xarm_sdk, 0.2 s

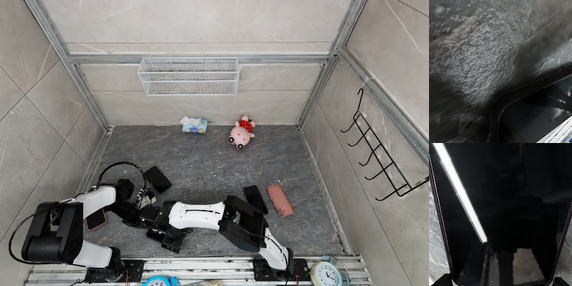R 109 78 25, -1 -2 -100, 94 -33 0, 72. L 157 213 19, -21 -51 -84, -26 -80 55, 12. Camera -117 -57 888, 64 -1 -77, -1 -100 0
right.set_servo_cartesian([108.6, 78.4, 24.7, -179.9, 1.0, 70.8])
right.set_gripper_position(669)
left.set_servo_cartesian([156.7, 213.1, 19.1, 146.9, 1.9, -19.5])
left.set_gripper_position(113)

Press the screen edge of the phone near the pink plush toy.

right.set_servo_cartesian([107.1, 71.8, 9.7, -179.8, 3.5, 70.8])
right.set_gripper_position(665)
left.set_servo_cartesian([152.9, 211.9, 14.9, 146.2, 3.6, -20.1])
left.set_gripper_position(103)
